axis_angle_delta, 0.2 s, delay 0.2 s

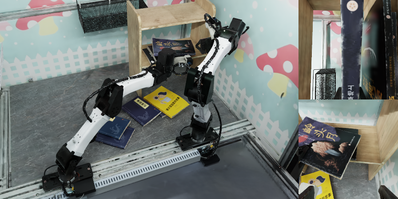R 248 -430 366, 88 8 -46, 9 -100 -1, 79. L 353 -304 288, 86 -52 -4, -4 1 -100, 13. Camera -726 236 1018, 70 -28 -66, -36 -93 1

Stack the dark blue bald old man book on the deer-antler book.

right position: 0.0 0.0 0.0; gripper: 8.0
left position: 0.6 0.2 -2.3; rotation: 0.19 0.33 0.92 2.6; gripper: 0.0
